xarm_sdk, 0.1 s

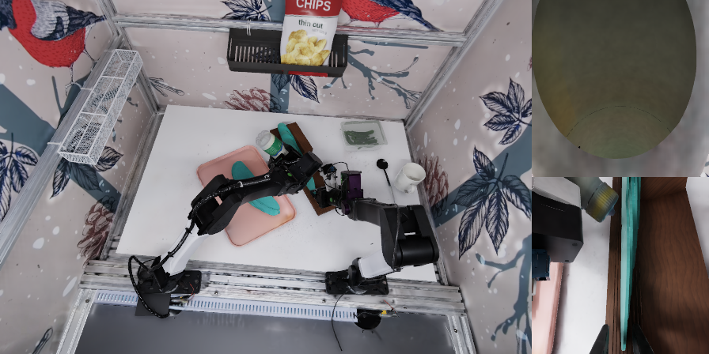R 320 -192 38, 53 52 -67, 40 -85 -34, 16. L 438 -52 138, 91 29 -30, -42 68 -60, 62. Camera -151 11 969, 50 -2 -87, 0 -100 2
right.set_servo_cartesian([319.8, -192.0, 37.9, -153.2, -41.4, 6.9])
right.set_gripper_position(145)
left.set_servo_cartesian([438.3, -51.7, 137.9, -116.4, 47.6, -92.2])
left.set_gripper_position(547)

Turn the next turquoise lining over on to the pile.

right.set_servo_cartesian([318.9, -193.1, 36.9, -153.8, -40.8, 7.2])
right.set_gripper_position(10)
left.set_gripper_position(190)
